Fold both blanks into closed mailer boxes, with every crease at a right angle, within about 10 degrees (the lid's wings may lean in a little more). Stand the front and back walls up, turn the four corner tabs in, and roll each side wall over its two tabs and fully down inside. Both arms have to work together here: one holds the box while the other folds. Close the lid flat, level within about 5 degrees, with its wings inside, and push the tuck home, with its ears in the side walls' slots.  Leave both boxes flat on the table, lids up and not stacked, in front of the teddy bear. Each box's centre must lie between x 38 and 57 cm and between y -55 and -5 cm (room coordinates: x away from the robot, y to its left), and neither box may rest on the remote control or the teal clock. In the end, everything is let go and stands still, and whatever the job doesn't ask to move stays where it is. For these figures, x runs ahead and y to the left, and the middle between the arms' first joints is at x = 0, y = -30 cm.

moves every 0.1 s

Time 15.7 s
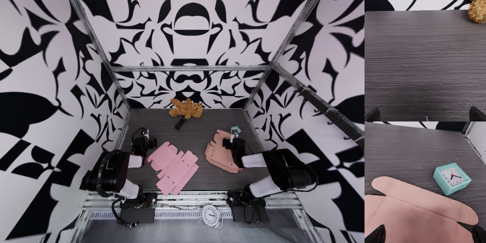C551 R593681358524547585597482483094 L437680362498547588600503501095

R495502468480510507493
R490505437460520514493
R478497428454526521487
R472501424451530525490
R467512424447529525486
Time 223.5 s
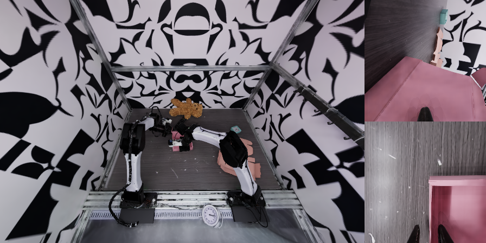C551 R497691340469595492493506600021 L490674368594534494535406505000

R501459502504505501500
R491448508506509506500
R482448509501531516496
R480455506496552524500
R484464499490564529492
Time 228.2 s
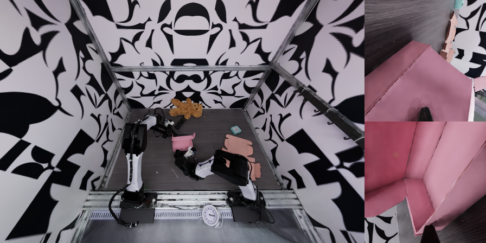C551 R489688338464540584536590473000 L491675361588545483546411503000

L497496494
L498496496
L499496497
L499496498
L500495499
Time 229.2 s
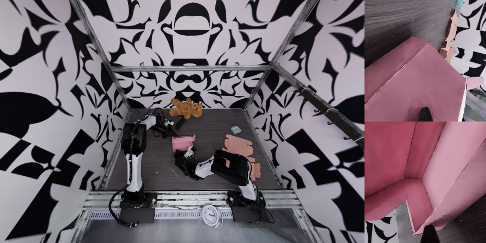C551 R490688338464540584536589473000 L491674360587546482548412505000

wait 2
R515500498498506503500
R530500495496512506500
R543500498496514505500 L498506496498501507500
R549495503498513505500 L495510493495502515500
R533488506501509505500 L495513492496501523500
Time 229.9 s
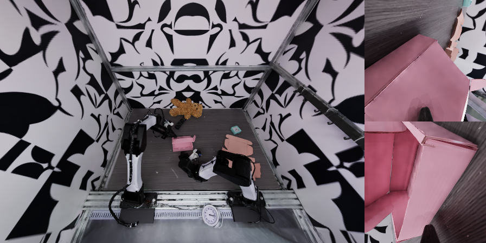C551 R500692336472544585533588465000 L489676359583552480554416508000

R519486508502507505500 L498512494497501527500
R507485504502505505500 L501509500503497527500
R505485499502503505500 L501508506508493526500
R505485496502503504500 L501508510514488522500
R506485493502503504500 L501509514519484519500
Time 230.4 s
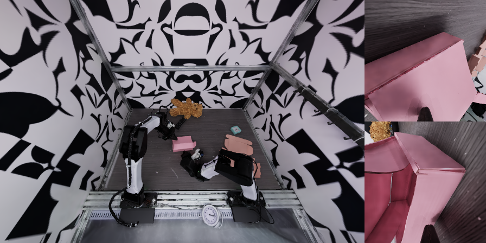C551 R503692337474544586531588464000 L490678355567573484574433507000

R506486490502503503500 L498512512522483514500
R506488487502502503500 L497512513525483509500
R506488487502502502500 L496513512522485504500
R506488489502502502500 L496513513519488501500
R505487492502502503500 L498515512512493500500
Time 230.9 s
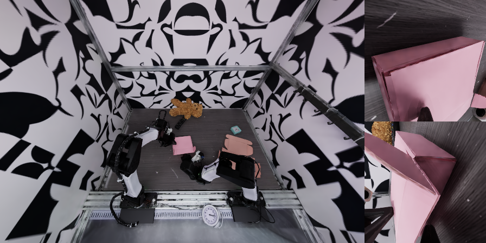C551 R503691333473543586531589465000 L488684350558581509580441509000

R505487493502502503500 L499517508506497501500
R506489495501502502500 L500514509504499502500
R506490496501502502500 L500514508503499502500
R506490498501502502500 L500514508503499503500
R506491498 L499514508503499503500
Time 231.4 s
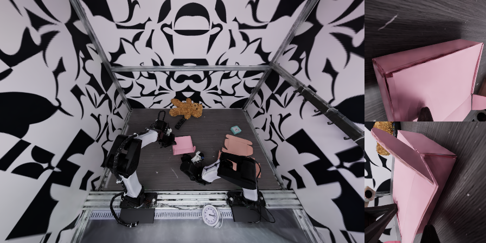C551 R503690332473543586530589465000 L488684350559580512579440508000

R506491498 L499514507502499503500
R506491498 L499514507502499503500
R504492498 L499514507502499503500
R502495499 L499514507502499503500
L499514507503499503500
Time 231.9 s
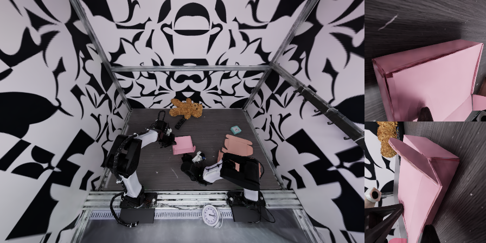C551 R504688332474541587528590466000 L488684350559580512579440509000

L499514507503499503500
L499514507502499503500
L499514507502499503500
L499514507502500504500
R506506481499483492500 L499514507502500504500
R513511461498466483500 L499514507502500504500
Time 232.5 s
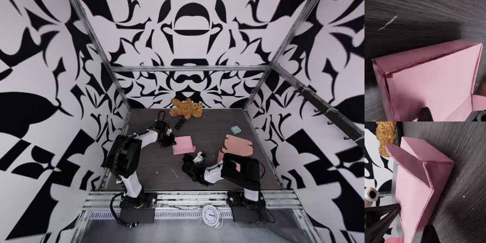C551 R505688331473542587530589466000 L488684350559579512579439508000

R520510458491463476500 L499514507502500504500
R515502465486466475500 L499514507502500503500
R507490475486469476500 L499514507502500503500
R513493476486469473500 L499514507502500504500
R513497484490462464500 L499514507502500504500
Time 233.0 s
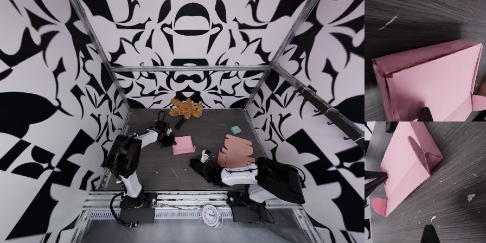C551 R515684319458562566566571476000 L488684350559579512579439508000

R508494493494454458500 L499514507502500504500
R508490501495452456500 L499514507502500504500
R512489501494453456500 L499514507502500503500
R507493514487465456500 L499514507502500504500
R501497530481477456500 L499514507502500504500
